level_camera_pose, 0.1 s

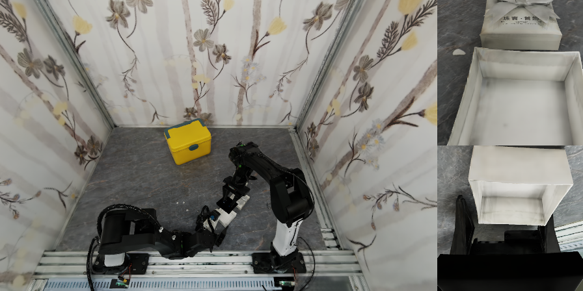R 51 769 335, -38 79 -49, 78 -1 -62, 35. L 8 875 288, 55 47 69, 78 1 -63, 91. Camera 888, 1 77 64, 100 -1 0
R513692334462579451578499438035 L502719322555547569578501437091

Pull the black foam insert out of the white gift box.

R508694336466585459575497434024 L496714316554548570578503438092
